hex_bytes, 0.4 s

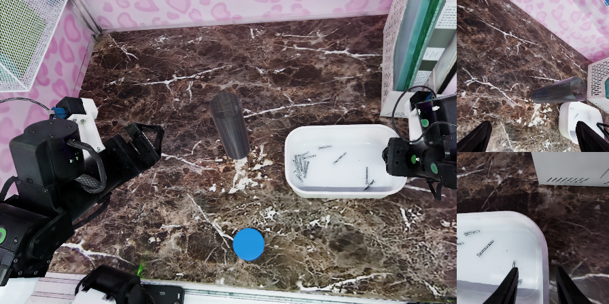R 231 648 285, -12 86 49, 98 17 -6, 41. L -229 481 263, 24 61 76, 85 -51 14, 92. Camera 710, -14 89 44, 99 16 0

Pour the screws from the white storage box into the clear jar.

79F80D83A7E37AE7F2905800800800800800800000
